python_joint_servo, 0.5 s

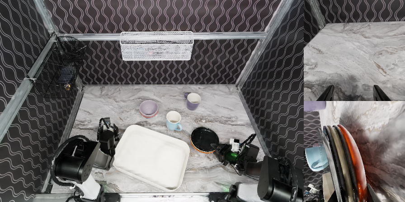R joints -26 79 8 22 -55 48, 254 -273 34, 69 57 -45, -36 -27 -89, 32. L joints -11 96 14 63 -22 -1, 364 300 76, 93 21 -31, 19 -98 -11, 55. Camera -107 57 894, 62 0 -78, 0 -100 0
right.servo_j([-0.451, 1.374, 0.132, 0.379, -0.953, 0.833])
right.gripper.move(0.032)
left.servo_j([-0.198, 1.669, 0.243, 1.102, -0.389, -0.018])
left.gripper.move(0.055)

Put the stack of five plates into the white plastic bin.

right.servo_j([-0.477, 1.415, 0.137, 0.458, -1.034, 0.784])
right.gripper.move(0.000)
left.gripper.move(0.048)
